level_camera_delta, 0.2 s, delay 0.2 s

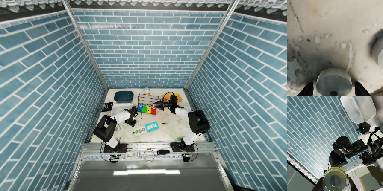R 113 691 443, -100 6 -1, 6 84 -54, 31. L -123 876 321, -1 100 -1, 89 0 -46, 57. Camera 891, 1 77 63, 100 -1 0

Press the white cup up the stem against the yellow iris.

R500500500500500500489 L502501503502500499501
